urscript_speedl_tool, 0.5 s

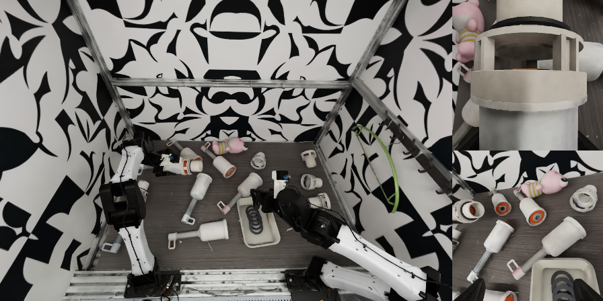R 159 638 349, -38 50 78, 91 34 23, 79. L -216 739 531, 64 72 25, -4 36 -93, 71. Camera 900, 3 76 65, 100 -4 0

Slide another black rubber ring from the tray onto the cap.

speedl(in_tool([0.000, 0.059, 0.001, -0.28, 0.04, 0.16]), a=5) # right
rq_move(22) # right
speedl(in_tool([-0.107, -0.012, 0.028, -0.03, -0.18, -0.16]), a=5) # left
rq_move(89) # left
